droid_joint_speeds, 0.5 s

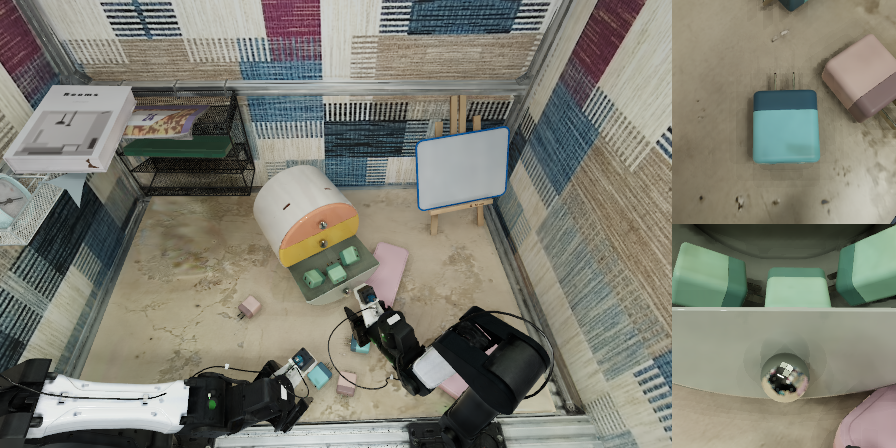R joints 38 92 10 62 9 2, 290 -110 59, 81 46 -36, 49 -87 0, 50. L joints -82 67 32 -19 -21 -25, 99 30 79, 41 -49 -77, -77 -64 0, 69. Camera -112 -45 889, 63 -2 -78, -3 -100 0

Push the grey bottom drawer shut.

[-0.06, 0.40, 0.52, -0.13, -0.07, -0.01, 0.44, 0.00, 0.00, 0.00, 0.00, 0.00, 0.00, 0.23]
